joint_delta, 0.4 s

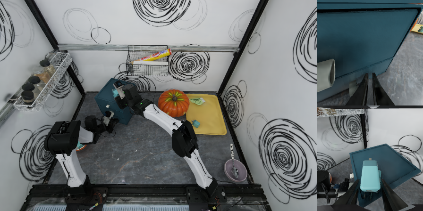R joints 45 130 124 -17 -1 1, 466 173 257, 62 67 -41, 72 -69 -2, 47. L joints 5 114 39 48 43 18, 434 223 54, 70 -63 -34, -66 -75 0, 10. Camera -122 -52 887, 64 -1 -77, -1 -100 1

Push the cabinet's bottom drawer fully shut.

R501373420508496498522 L491515525486472487499
